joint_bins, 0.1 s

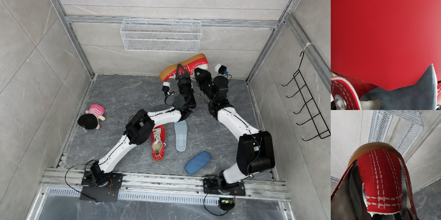R joints 15 88 60 30 -12 70, 469 -142 341, 89 45 5, 20 -29 -94, 14. L joints -51 147 118 77 -60 -62, 483 -65 325, 88 29 37, -43 17 89, 86. Camera -174 -27 938, 56 3 -83, 6 -100 0

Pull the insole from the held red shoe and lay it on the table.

128 128 129 125 128 128 50 128 128 127 128 129 127 123
